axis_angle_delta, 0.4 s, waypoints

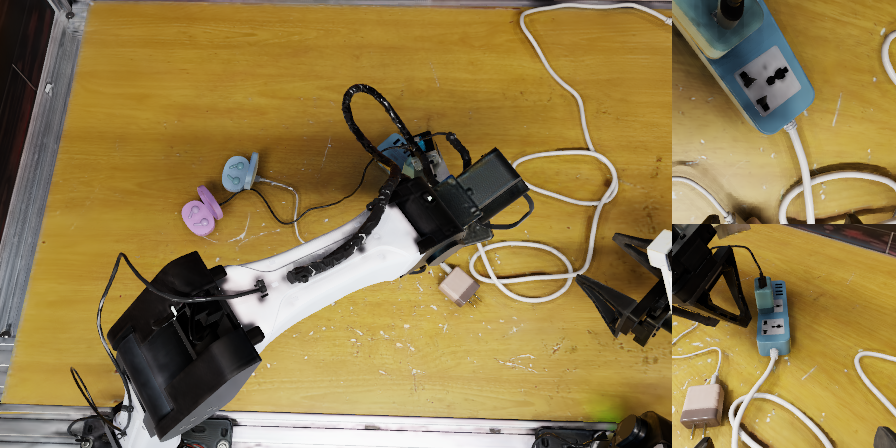R 228 -257 158, 67 66 -34, 70 -71 -1, 73. L 298 -86 95, 35 -28 -89, 19 -91 37, 56. Camera 49 59 793, 33 2 -95, 3 -100 -1

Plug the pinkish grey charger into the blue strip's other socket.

right position: 0.0 0.0 0.0; rotation: -0.67 -0.73 -0.13 0.6; gripper: 7.3
left position: -3.6 -0.4 -1.3; rotation: 0.10 0.83 0.54 25.3; gripper: 5.7
